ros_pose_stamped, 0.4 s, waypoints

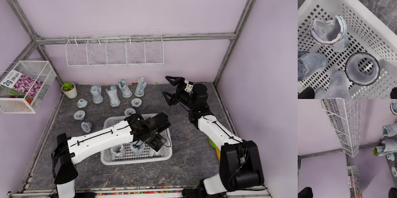R 433 -147 314, 74 68 -3, -14 11 -98, 88. L 233 -68 177, 38 -16 -91, -66 -73 -15, 88. Camera -116 -50 876, 64 -1 -77, -3 -100 -1
right_pose: {position: {x: 0.4334, y: -0.1473, z: 0.3140}, orientation: {x: -0.630, y: 0.346, z: -0.222, w: 0.659}}
right_gripper: {position: 0.0880}
left_pose: {position: {x: 0.2331, y: -0.0675, z: 0.1772}, orientation: {x: 0.907, y: -0.364, z: 0.210, w: 0.003}}
left_gripper: {position: 0.0884}

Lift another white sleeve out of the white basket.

right_pose: {position: {x: 0.4333, y: -0.1473, z: 0.3138}, orientation: {x: -0.631, y: 0.345, z: -0.222, w: 0.659}}
right_gripper: {position: 0.0888}
left_pose: {position: {x: 0.2240, y: -0.0764, z: 0.1695}, orientation: {x: 0.916, y: -0.359, z: 0.178, w: 0.006}}
left_gripper: {position: 0.0888}
